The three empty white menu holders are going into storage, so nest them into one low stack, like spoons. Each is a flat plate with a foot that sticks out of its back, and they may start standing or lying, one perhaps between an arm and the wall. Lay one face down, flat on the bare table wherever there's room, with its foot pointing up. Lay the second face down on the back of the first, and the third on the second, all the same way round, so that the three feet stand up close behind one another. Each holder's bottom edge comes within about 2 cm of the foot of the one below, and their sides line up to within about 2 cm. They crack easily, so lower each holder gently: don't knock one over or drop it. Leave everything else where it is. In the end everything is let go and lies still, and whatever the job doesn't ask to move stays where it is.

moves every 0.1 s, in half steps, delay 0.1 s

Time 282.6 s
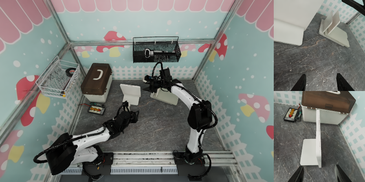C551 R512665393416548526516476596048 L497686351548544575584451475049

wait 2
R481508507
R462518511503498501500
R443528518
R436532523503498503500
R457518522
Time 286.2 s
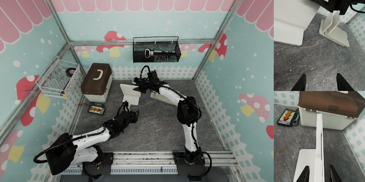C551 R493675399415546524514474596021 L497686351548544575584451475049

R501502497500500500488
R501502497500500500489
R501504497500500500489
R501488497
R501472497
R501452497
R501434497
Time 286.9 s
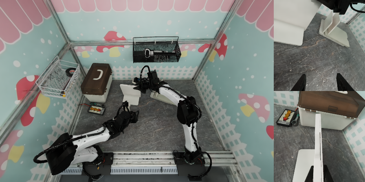C551 R493675399415547525514475596012 L497686351548544575584451475049

R499438498
R497448499506498504490
R497460499506498504490
R496462499506498504490
R494460502508498506490
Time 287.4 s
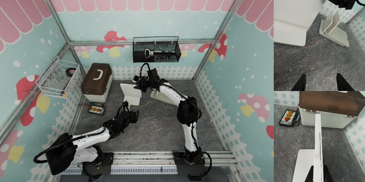C551 R494672399417550523514478597012 L497686351548544575584451475049

R493456505511498507490
R493458505511498507490
R494466502509498507490
R496474501508498506490
R497480499506498504490
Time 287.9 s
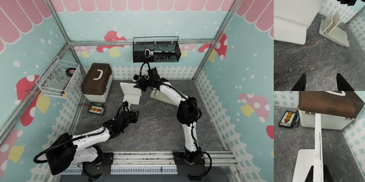C551 R493669399416549524514476596012 L497686351548544575584451475049

R497482499506498504490
R499484498
R499486496
R501488496
R501492496
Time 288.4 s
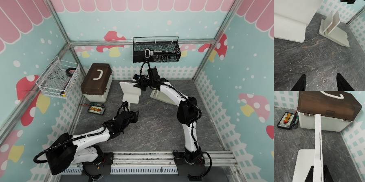C551 R493668400415547525514474596012 L497686351548544575584451475049

R502494495
R502494495
R502496495
R503496497
hold
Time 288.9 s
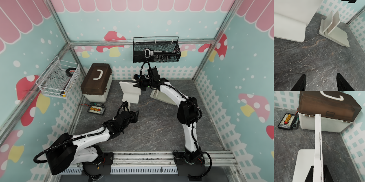C551 R493667399415546525514474596012 L497686351548544575584451475049

hold
R500504500
R500504500
R500504500
R500504500
R500504500
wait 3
R515494501495506504490
R532488501491510510490
R553476500485518518490
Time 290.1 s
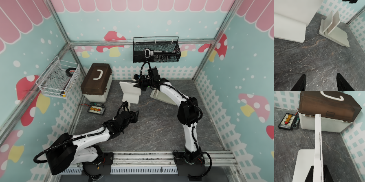C551 R493667398415546525514475596012 L497686351548544575584451475049

R569460503484524527490
R586448510484530533490
R589440513485532537490
R562450512492524531490
R558454509490522531490
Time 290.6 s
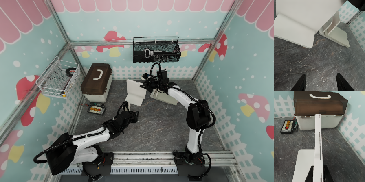C551 R508664397414539533532490594012 L497686351548544575584451475049

R564460507487524534490
R553472505487518528490
R565470505487522530490
R573462508488526532490
R561470504490522527490
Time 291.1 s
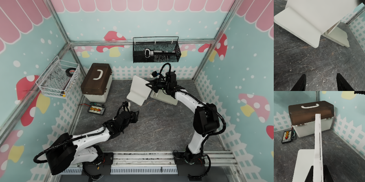C551 R519659396414528542545503589012 L497686351548544575584451475049

R565466505489524529490
R572466504489526534490
R558476503490522527490
R569474503489526529490
R575470503490528533490
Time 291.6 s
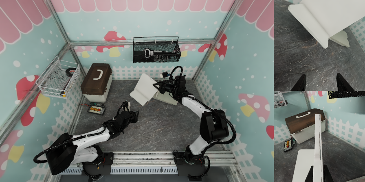C551 R531656393417519552555519581012 L497686351548544575584451475049

R563478503491524529490
R574476506490526531490
R580474504489528534490
R565482503491524529490
R573480504490526531490
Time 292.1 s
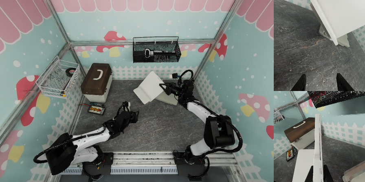C551 R544654391423510563562534571012 L497686351548544575584451475049

R580478504490530533490
R567484504491526529490
R578484504490530531490
R584482504489530536490
R570488505491526529490
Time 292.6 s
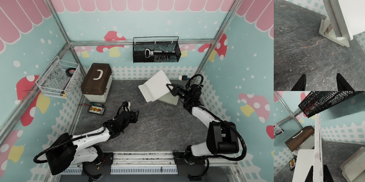C551 R555652388430502571563549561012 L497686351548544575584451475049

R582490505490530533490
R586488504489532536490
R572492504492528531490
R583492507490532533490
R592494508490534537490
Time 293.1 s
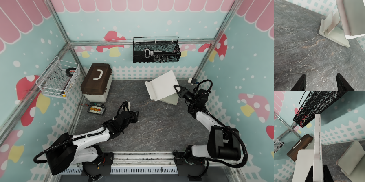C551 R568651386440497580561563549012 L497686351548544575584451475049

R577498507490530531490
R588502509489534534490
R594502507490536537490
R606514507487538543490
R616520510484542546490
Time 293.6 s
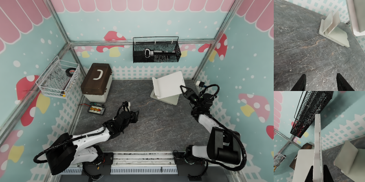C551 R581652384452493588554576535012 L497686351548544575584451475049

R611532514482542546490
R603546517482542546490
R581542518485532537490
R574562523482532534490
R571574526480532534490
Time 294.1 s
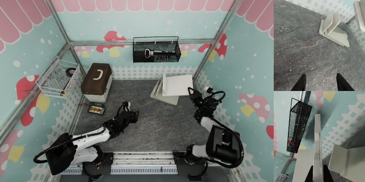C551 R595658384470494595541589518012 L497686351548544575584451475049

R566572525481532530490
R559584528480530528490
R549586531481530526490
R543594532481528526490
R530592532484526521490
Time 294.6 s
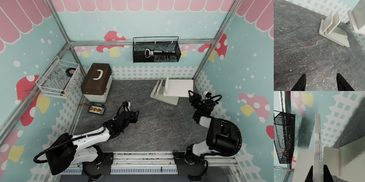C551 R601672387481504598529596502012 L497686351548544575584451475049

R514576529488520515490
R507558525493516511490
R510542522496516508490
R516528516500516506490
R515526514499514504490
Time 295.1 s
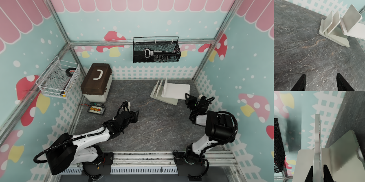C551 R600685391485512598522597491012 L497686351548544575584451475049

R514526514499512504490
R511530513499512504490
R511530513499512504490
R511528513499512504490
R512526511499512504490
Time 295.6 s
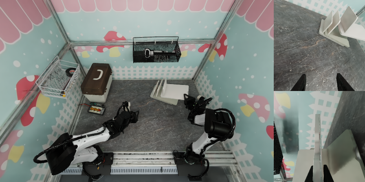C551 R599688392486514598522597490012 L497686351548544575584451475049

R512526511499510503490
R514522510499510503490
R515518507501510502490
R515514507501510502490
R515514507501510502490
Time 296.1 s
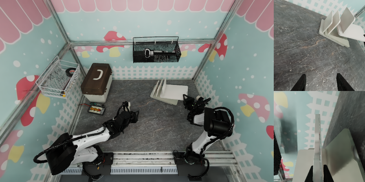C551 R599690393486514598521597489012 L497686351548544575584451475049

R515514507501510502490
R515514507501510502490
R515512505501510504490
R510504505501508504490
R505496502
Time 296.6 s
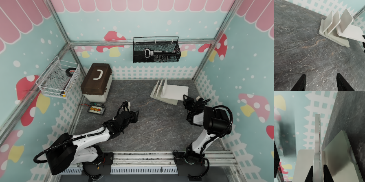C551 R600693393489515598520597487012 L497686351548544575584451475049

R501494502
hold
hold
hold
hold
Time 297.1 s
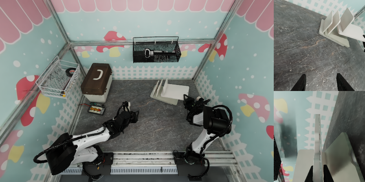C551 R601692394491513599519597489012 L497686351548544575584451475049

hold
R491512505
R485522512
R484532514
R486532515
R496512514
R502498512508502497490
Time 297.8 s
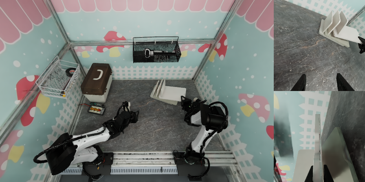C551 R597699394490517598519597485012 L497686351548544575584451475049

R505490513509500497490
R504496511508500497490
R504504511
R503500509
R503502508
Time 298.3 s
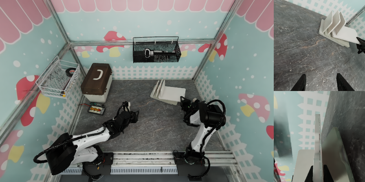C551 R597701395490516598519597486012 L497686351548544575584451475049

R503506508
R502506506
R502510506
R502514506
R504512505
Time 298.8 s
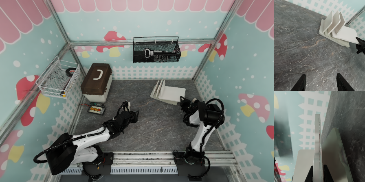C551 R597702396490514599519597489012 L497686351548544575584451475049

R504510505
R501510504
R503510503
R503510503
R503508503
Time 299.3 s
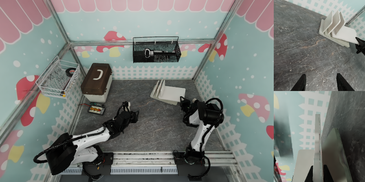C551 R597702396490513599519598489012 L497686351548544575584451475049

R503508501
R502508499
R502508499
R502508499
R502508499
R502508499
R499508498
R499508498496500501514
R499508498496500501509
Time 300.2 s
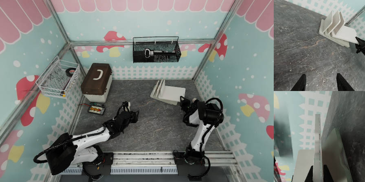C551 R597702396490512599520597490012 L497686351548544575584451475049

R501508497496500501507
R499508498
R499506498
R499504498
hold
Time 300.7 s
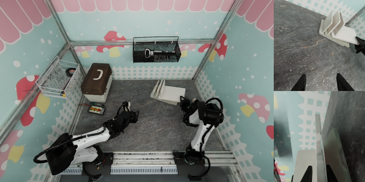C551 R597703396490513599520597489021 L497686351548544575584451475049

R498508501494500502509
R498514501489502504509
R499520503479502507511
R501522504476504511506
R500518506472504512510
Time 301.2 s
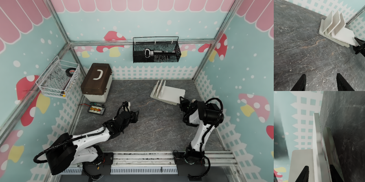C551 R597707396490521597517597481033 L497686351548544575584451475049

R500514506472506512507
R498516507470506513510
R498520505470506513506
R496520501472504512508
R496518499474504511505
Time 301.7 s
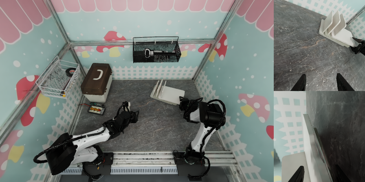C551 R598712398490537592510593464048 L497686351548544575584451475049

R499506485483504506500
R503496473491502503500
R508492461
R511494454
R515492452
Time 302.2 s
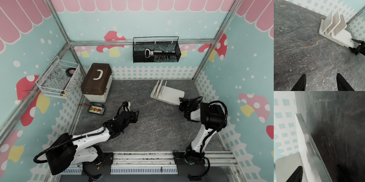C551 R598714395490545589506589455052 L497686351548544575584451475049

R515492452
R513492453
R511490454
R510488456
R510484456
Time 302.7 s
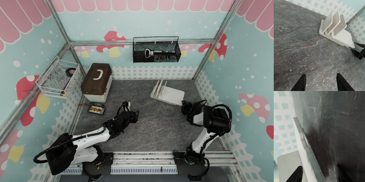C551 R601714386490547588504588454052 L497686351548544575584451475049

R507464455
R505448454
R500434453
R497436450
R494472458492498501500
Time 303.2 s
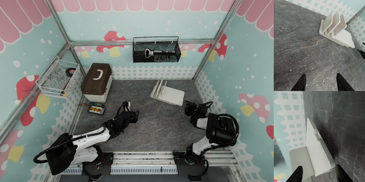C551 R604702380491541591506591460052 L497686351548544575584451475049

R492508467486498503500
R491536475483498506500
R493536479485498505500
R496526482490498501500
R497524484492498501500
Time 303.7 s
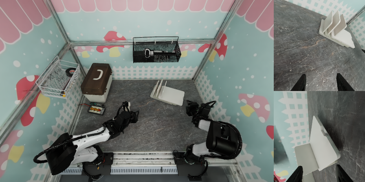C551 R603698377490542590506591459052 L497686351548544575584451475049

R497520486494500500500
R497510492
R499504498
hold
hold
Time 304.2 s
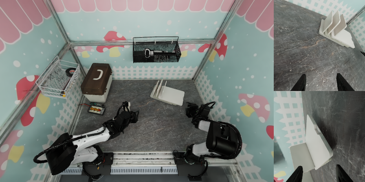C551 R603701375490545589505589455052 L497686351548544575584451475049

hold
hold
hold
hold
hold
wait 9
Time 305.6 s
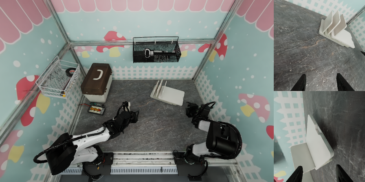C551 R603701375490544589506590456052 L497686351548544575584451475049

hold
hold
hold
hold
hold
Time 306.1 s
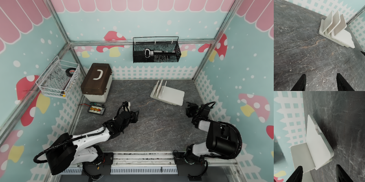C551 R603701375490544589506590456052 L497686351548544575584451475049

done
